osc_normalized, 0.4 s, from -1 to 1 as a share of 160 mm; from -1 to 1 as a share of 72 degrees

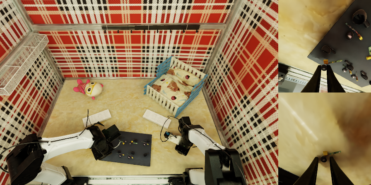R 173 -297 13, 0 0 -100, 83 -56 0, 27. L 138 129 41, -2 1 -100, 53 -85 -1, 12. Camera -118 -56 885, 64 0 -77, 0 -100 0

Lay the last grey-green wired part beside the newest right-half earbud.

[0.000, 0.000, -0.001, 0.000, 0.000, 0.000, 0.39, 0.004, 0.008, -0.002, 0.001, 0.002, 0.000, 0.83]
